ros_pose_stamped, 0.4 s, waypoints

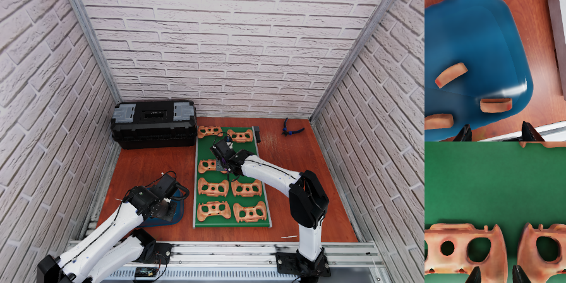R 379 7 102, 56 4 -83, 9 -100 1, 29. L 135 237 108, 22 -4 -97, -18 -98 0, 42. Camera -110 72 900, 60 1 -80, 6 -100 4
right_pose: {position: {x: 0.3787, y: 0.0073, z: 0.1024}, orientation: {x: -0.955, y: -0.042, z: -0.294, w: 0.010}}
right_gripper: {position: 0.0285}
left_pose: {position: {x: 0.1354, y: 0.2373, z: 0.1084}, orientation: {x: 0.989, y: -0.090, z: 0.114, w: 0.009}}
left_gripper: {position: 0.0418}

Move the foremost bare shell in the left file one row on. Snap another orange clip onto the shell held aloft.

right_pose: {position: {x: 0.3805, y: 0.0064, z: 0.0930}, orientation: {x: -0.957, y: -0.042, z: -0.288, w: 0.008}}
right_gripper: {position: 0.0297}
left_pose: {position: {x: 0.1365, y: 0.2369, z: 0.1037}, orientation: {x: 0.989, y: -0.092, z: 0.113, w: 0.009}}
left_gripper: {position: 0.0413}
